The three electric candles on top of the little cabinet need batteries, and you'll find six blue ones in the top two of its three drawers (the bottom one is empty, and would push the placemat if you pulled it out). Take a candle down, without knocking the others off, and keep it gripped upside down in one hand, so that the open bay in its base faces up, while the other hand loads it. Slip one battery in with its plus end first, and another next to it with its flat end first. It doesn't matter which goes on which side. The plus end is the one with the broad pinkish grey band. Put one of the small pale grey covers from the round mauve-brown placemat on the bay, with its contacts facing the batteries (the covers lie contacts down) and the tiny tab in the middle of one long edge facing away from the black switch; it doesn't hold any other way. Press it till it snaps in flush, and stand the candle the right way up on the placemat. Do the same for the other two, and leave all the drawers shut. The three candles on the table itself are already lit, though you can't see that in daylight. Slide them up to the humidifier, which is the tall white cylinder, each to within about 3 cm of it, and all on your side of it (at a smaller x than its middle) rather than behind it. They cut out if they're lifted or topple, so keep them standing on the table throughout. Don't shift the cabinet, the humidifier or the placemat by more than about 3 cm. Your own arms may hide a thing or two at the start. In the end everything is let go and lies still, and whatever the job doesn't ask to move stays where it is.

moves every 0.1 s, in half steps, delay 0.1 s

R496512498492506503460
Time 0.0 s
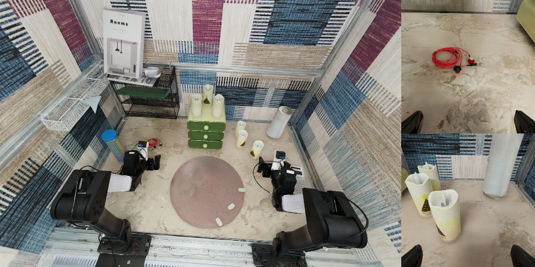C549 R590676366509524597600500490093 L437689379515549586599496485092

R492524497484512506460
R450516507485508508473
R417498518487502507493
R381480532493496507500
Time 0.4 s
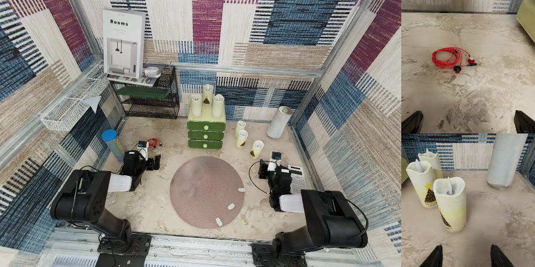C549 R584681365508532594600501491050 L437689379515549586599496485092

R365474536495494507500
R359482534492498505500
R359496532488500501500
R363510534486506497500
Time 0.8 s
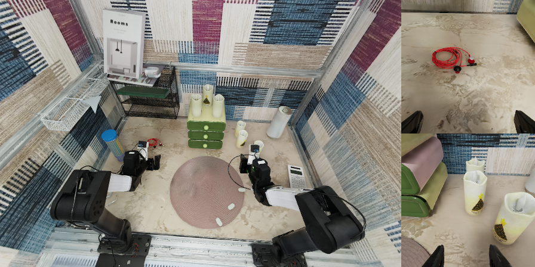C549 R557676371497533594600503502048 L437689379515549586599496485092

R367514533487510495500
R367508539491514493500
R366502544495516492500
R384498546497520494500
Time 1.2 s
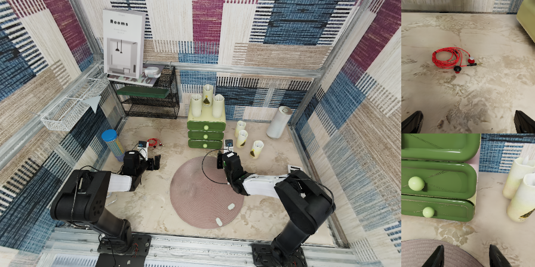C549 R530676377494538592600502506048 L437689379515549586599496485092

R402496544499522494500
R441502534500522496500
R465504528502520496500
R485506516500518496500
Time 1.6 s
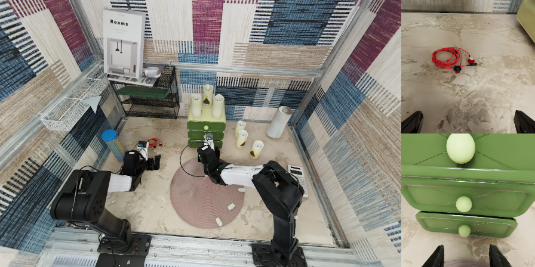C549 R511674385499537593600501501048 L437689379515549586599496485092

R491506511502514496500
R494504505502510498500
R496502502502506498500
R498502502500506498500
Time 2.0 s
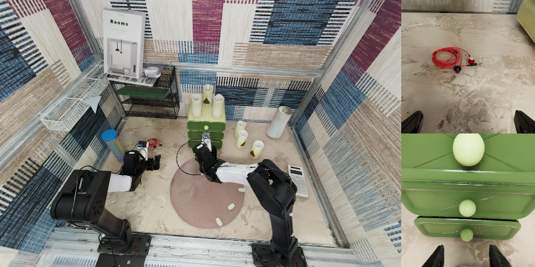C549 R510675386503537593600500497048 L437689379515549586599496485092

hold
hold
hold
R498504500
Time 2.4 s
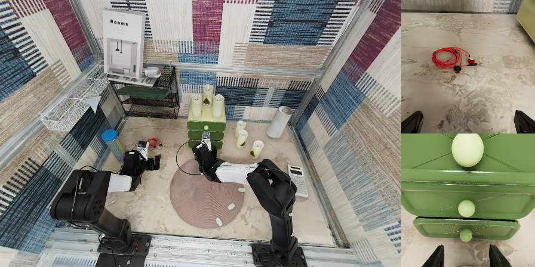C549 R510675387504537593600499495048 L437689379515549586599496485092

R498504498
hold
hold
hold
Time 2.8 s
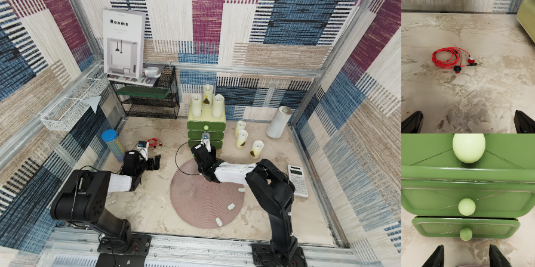C549 R510675387506537593600499494048 L437689379515549586599496485092

hold
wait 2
R497500514500498500500
R497502528498496498500
R501500548
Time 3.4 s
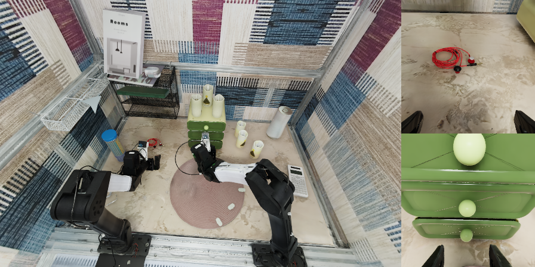C549 R510675387506537593600499494048 L437689379515549586599496485092

R506500560498496498500
R512502559
R513506551
R505508534498496498500
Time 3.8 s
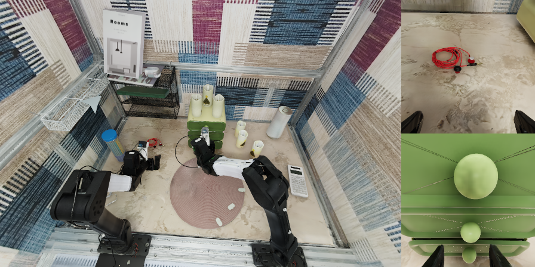C549 R509674395506536593600500493048 L437689379515549586599496485092

R502508524
R499506514498494498500
R499504510498494498500
R499502506498494498500
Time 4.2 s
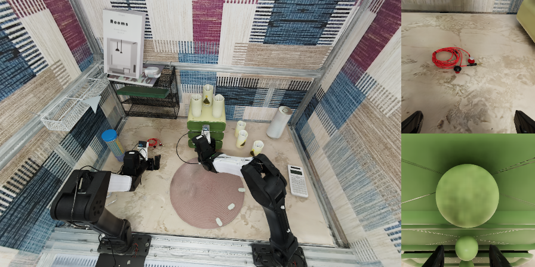C549 R510675399507536593600500492048 L437689379515549586599496485092

R501502506
R501504506
R501504506
R498504504
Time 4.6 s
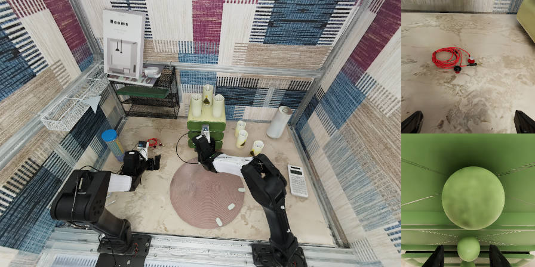C549 R510675399506536593600500494048 L437689379515549586599496485092

R500502504
R502502504
hold
hold
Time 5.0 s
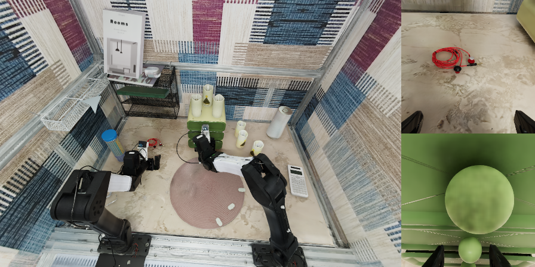C549 R510675400505537593600499495048 L437689379515549586599496485092

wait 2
R502498500500500500495
R504498500500500500495
R504498500500500500492
R506500497500500500492
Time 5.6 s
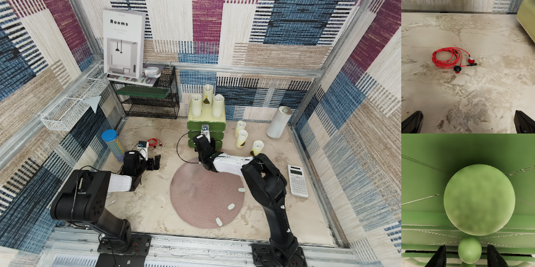C549 R510675400504537593600499495042 L437689379515549586599496485092

R506498497500502500492
R504498498500500500492
R506498497500502500492
R506496497502502502492
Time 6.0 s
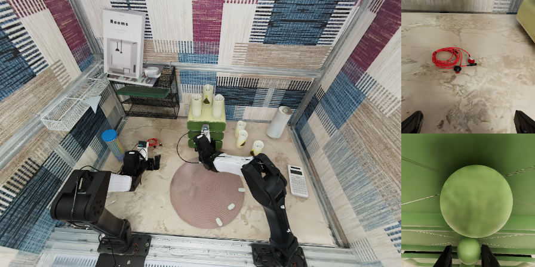C549 R510675400505537593600499495030 L437689379515549586599496485092

R506494483502504502492
R505492469502504502492
R506492443502506502492
R508494419502506502495
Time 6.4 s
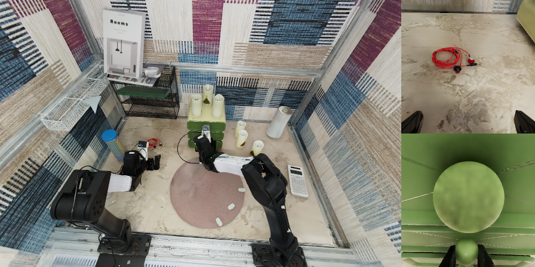C549 R510675400505536593600499495024 L437689379515549586599496485092

R509494405500508502495
R508494403500508502506
R509494405500508500500
R511496404502508500500
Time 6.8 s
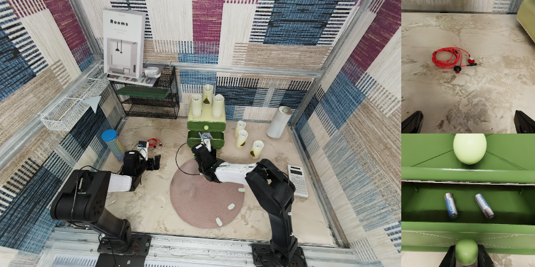C549 R510675385505537593600499495024 L437689379515549586599496485092

R508494403502506500500
R506494403
R504496419
R503496431502504500500
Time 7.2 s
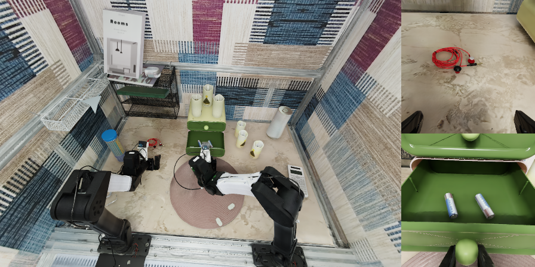C549 R509676371505537593600499495024 L437689379515549586599496485092

R505496451
R506496463500502500500
R508496475
R506496481
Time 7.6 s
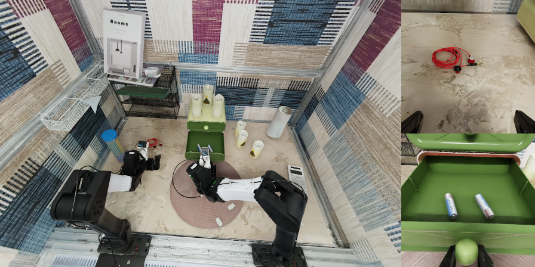C549 R508676365505536593600499495024 L437689379515549586599496485092

R506494483
R506496483
R506496483
R506494483
R507494487
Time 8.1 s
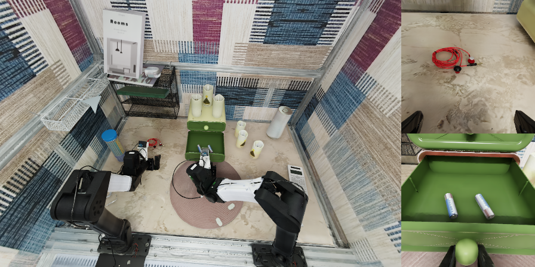C549 R508676364505537593600499495024 L437689379515549586599496485092

R507496493
R508494499
R506494501
R506494503
